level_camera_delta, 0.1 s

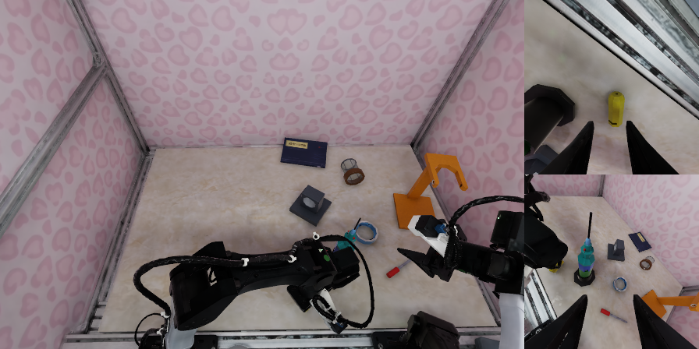R 328 582 284, -53 58 62, 56 -31 77, 61. L 119 803 226, 4 100 1, -82 4 -58, 44. Camera 871, 0 78 63, 100 0 0

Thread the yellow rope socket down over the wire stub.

R500500500500500500501 L491501497499500504501
